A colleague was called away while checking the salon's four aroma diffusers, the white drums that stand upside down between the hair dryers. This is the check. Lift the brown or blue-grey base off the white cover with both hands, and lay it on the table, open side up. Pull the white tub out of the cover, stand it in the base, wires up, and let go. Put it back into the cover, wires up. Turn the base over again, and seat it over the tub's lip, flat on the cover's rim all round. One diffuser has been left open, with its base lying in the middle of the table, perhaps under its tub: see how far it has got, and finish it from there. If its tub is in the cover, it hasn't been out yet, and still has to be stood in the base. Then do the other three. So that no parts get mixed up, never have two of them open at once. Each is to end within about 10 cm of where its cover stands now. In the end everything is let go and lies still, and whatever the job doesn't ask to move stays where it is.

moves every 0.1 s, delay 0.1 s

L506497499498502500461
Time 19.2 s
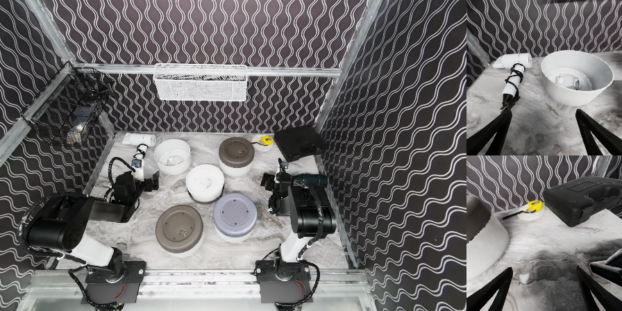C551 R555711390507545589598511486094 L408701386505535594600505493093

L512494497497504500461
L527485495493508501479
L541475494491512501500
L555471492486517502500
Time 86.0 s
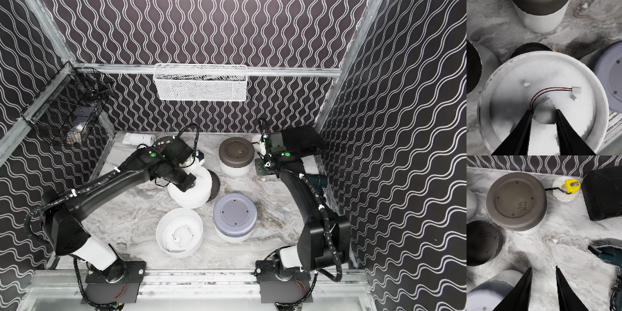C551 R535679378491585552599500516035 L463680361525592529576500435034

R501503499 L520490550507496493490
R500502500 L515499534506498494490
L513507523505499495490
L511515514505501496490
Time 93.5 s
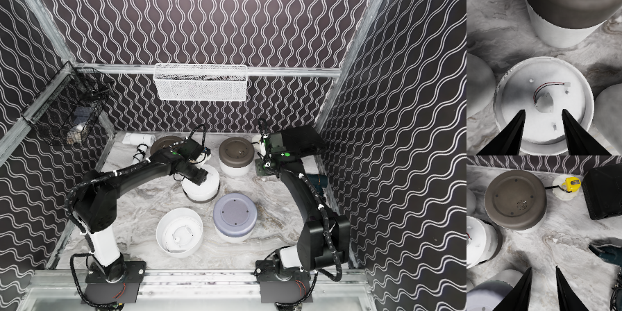C551 R535680378491586551599500516035 L468698378523592533583499444053

L500519500497499502500
L500516500498500502500
L500516500498500502500
L500516500497500502500
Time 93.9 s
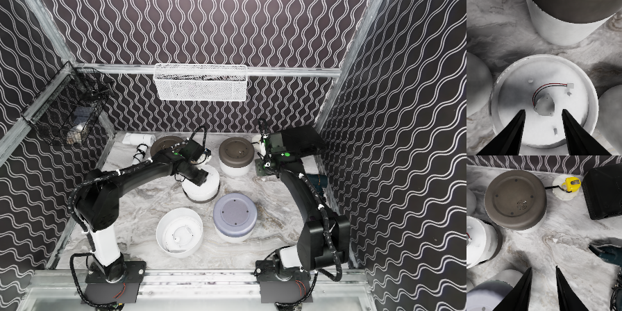C551 R535680378491586551599500516035 L468700378522592532583499444053

L500515500498500502500
L500514500498500502500
L500512500
L500511500
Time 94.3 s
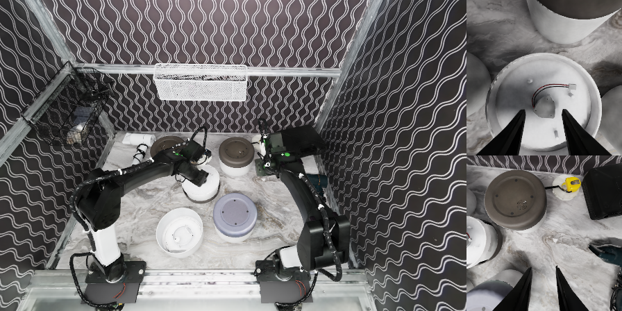C551 R535680378491586551599500516035 L468702378522593531583499444053

L500511500
L500510499
L500507499
L499504499
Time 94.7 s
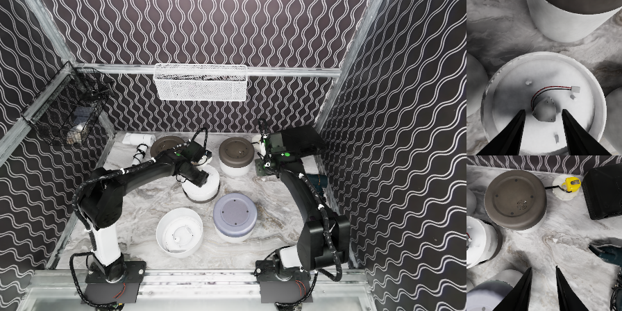C551 R535680378491586551599500516035 L468704378521593530583499444053

L498503499
L498502499
L499502499
hold
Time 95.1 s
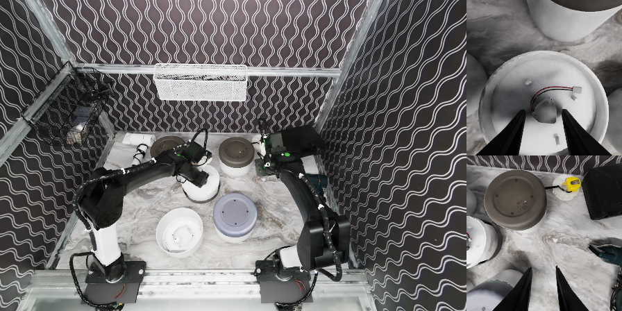C551 R535680378491586551599500516035 L468704378521593530583499444053

hold
L499500500499500500468
L499500500499500500468
L500500499500500500483
L500500499500500500488
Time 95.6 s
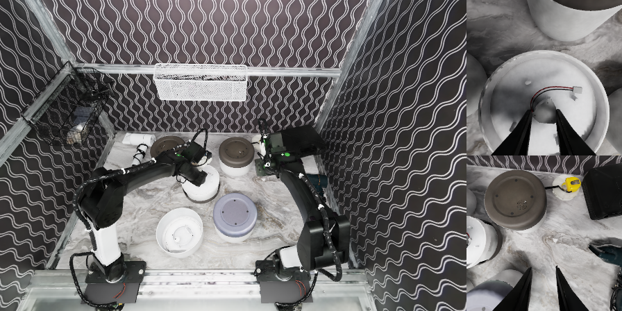C551 R535680378491586551599500516035 L468704378521593530583500444034

L500492499500500500488
L500484500500500500488
L500466499
L500449500
L502435502
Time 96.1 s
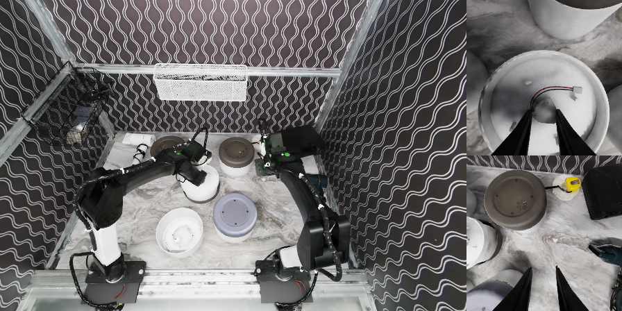C551 R535680378491586551599500516035 L468701378519594528583500444034

L500430500
L498438496
L495449492
L492469483498501502490
